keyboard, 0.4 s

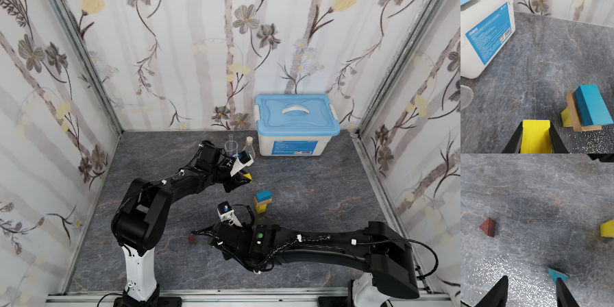R 0 777 311, -26 79 55, 90 -1 43, 47. L 60 777 524, 82 51 24, 29 -2 -96, 24. Camera 905, 0 77 63, 100 0 0

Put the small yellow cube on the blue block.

R> a40 f21 s8 i4 q1 j2 x1 L> d7 r19 s22 q1 x7
